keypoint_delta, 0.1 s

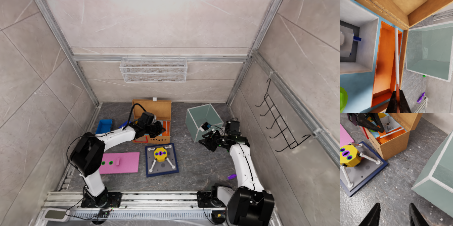R 193 704 401, -60 65 47, 61 0 79, 39. L -33 769 504, 65 66 38, 67 -73 12, 2. Camera 905, 1 76 65, 100 -1 0

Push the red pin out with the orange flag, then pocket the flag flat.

R500500500497500497503500504 L509501503505500491511494492
